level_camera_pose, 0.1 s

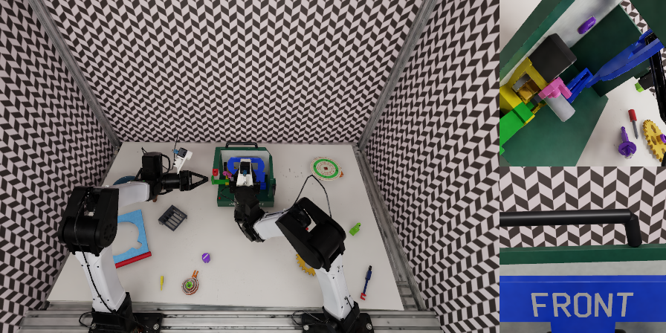R -13 686 563, 3 -4 100, 100 2 -3, 27. L -164 735 548, 94 24 25, 35 -70 -63, 20. Camera 870, 0 77 64, 100 0 0
R497672391503496600600502497027 L459684387594524525535430437020

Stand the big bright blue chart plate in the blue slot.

R496671392501496600600501499000
